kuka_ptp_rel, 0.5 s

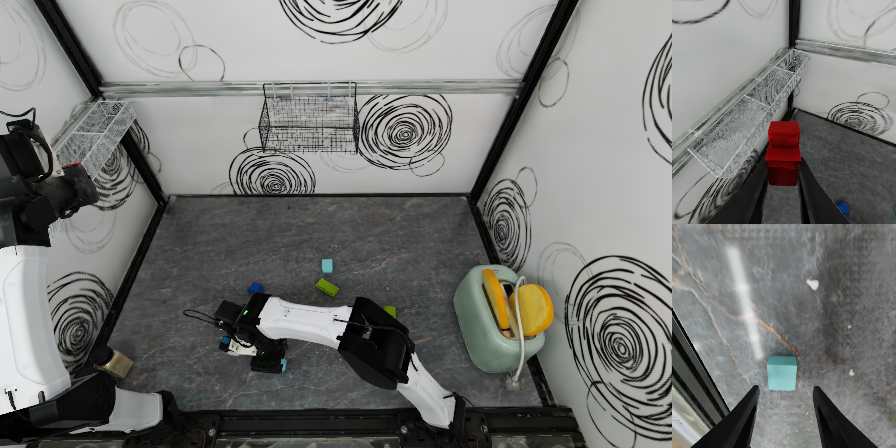R joints 69 127 101 -65 0 -15, 152 88 43, 0 -1 -100, 99 -11 0, 56. L joints 17 82 116 -64 -7 -4, 339 428 457, 79 37 -48, 42 -91 0, 31. Camera -119 -55 881, 64 -1 -77, -1 -100 1

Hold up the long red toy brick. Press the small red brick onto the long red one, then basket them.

R: PTP_REL {A1 0.06, A2 -0.04, A3 -0.35, A4 0.00, A5 0.27, A6 -0.12}
R: GRIP(55.6)
L: PTP_REL {A1 -0.13, A2 -0.04, A3 -0.09, A4 0.00, A5 -0.10, A6 -0.05}
L: GRIP(0.0)
